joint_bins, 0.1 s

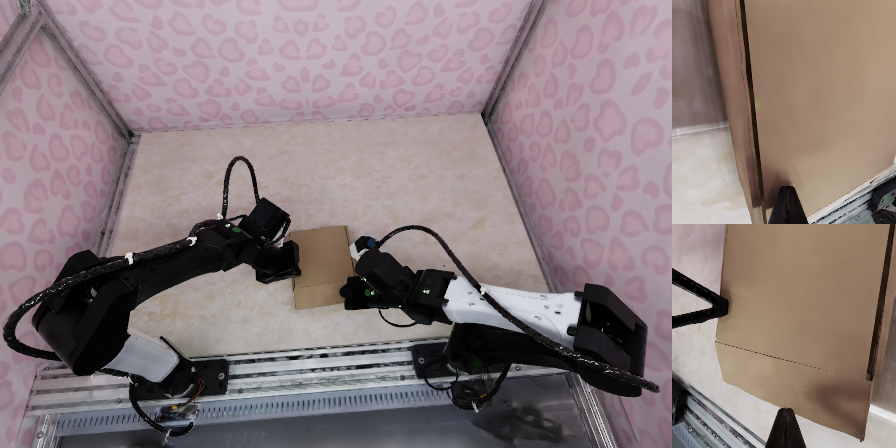R joints 57 60 26 -14 -2 54, 147 -61 82, 32 58 -75, 17 -82 -55, 0. L joints -42 89 51 -31 19 -50, 209 45 68, 4 -47 -88, 7 -88 47, 0. Camera -128 -24 857, 50 -3 -86, -7 -100 0

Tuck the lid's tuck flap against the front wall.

128 128 128 128 128 128 0 128 128 128 128 128 128 0
